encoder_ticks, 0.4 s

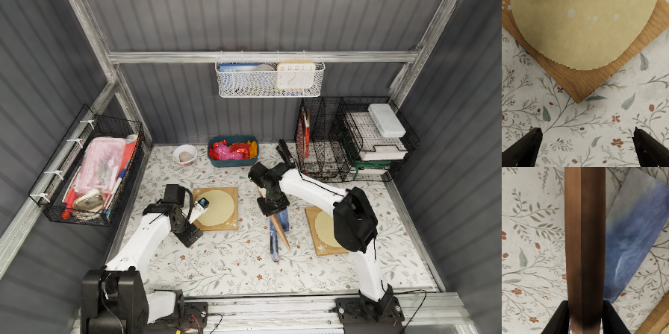R joints 42 124 105 -69 3 22, 318 -18 76, 5 0 -100, 35 -94 2, 27. L joints -3 73 47 -47 -2 43, 258 293 81, 28 -1 -96, -69 -70 -19, 88. Camera -117 65 882, 63 -1 -77, -2 -100 -1
2529,3457,3246,1268,2077,2300,27,2009,2877,2577,1513,2028,2540,88

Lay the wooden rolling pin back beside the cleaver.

2581,3563,3355,1234,2059,2564,17,2009,2877,2577,1513,2028,2540,88
